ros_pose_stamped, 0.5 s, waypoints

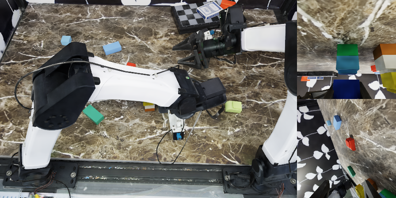R 370 -85 108, 14 88 -45, -31 -39 -87, 50. L 234 -61 70, 64 8 -77, -12 99 1, 31. Camera -152 -1 689, 52 2 -86, 3 -100 0
right_pose: {position: {x: 0.3702, y: -0.0847, z: 0.1080}, orientation: {x: -0.833, y: 0.172, z: 0.026, w: 0.525}}
right_gripper: {position: 0.0499}
left_pose: {position: {x: 0.2344, y: -0.0607, z: 0.0699}, orientation: {x: -0.057, y: 0.938, z: 0.024, w: 0.340}}
left_gripper: {position: 0.0309}

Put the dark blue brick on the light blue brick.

right_pose: {position: {x: 0.3700, y: -0.0846, z: 0.1077}, orientation: {x: -0.833, y: 0.172, z: 0.026, w: 0.525}}
right_gripper: {position: 0.0503}
left_pose: {position: {x: 0.2355, y: -0.0580, z: 0.0653}, orientation: {x: -0.057, y: 0.939, z: 0.023, w: 0.338}}
left_gripper: {position: 0.0000}
